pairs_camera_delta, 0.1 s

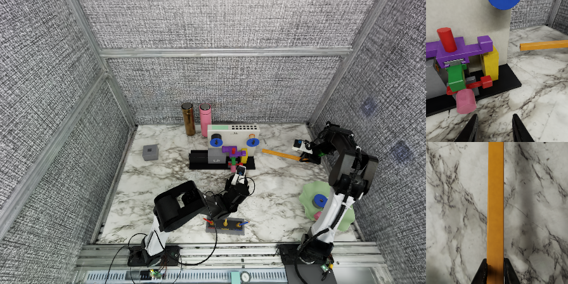R 464 88 968, -36 43 83, 36 -76 54, 16. L 133 165 899, 33 -51 80, 94 26 -22, 37. Camera 887, -1 -63 -78

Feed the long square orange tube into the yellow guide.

R: position x=-12 y=+7 z=-3 rotation rx=-1.2 ry=-13.8 rz=-8.3 grip=-16 | L: rotation rx=+0.0 ry=-0.1 rz=-0.1 grip=+1
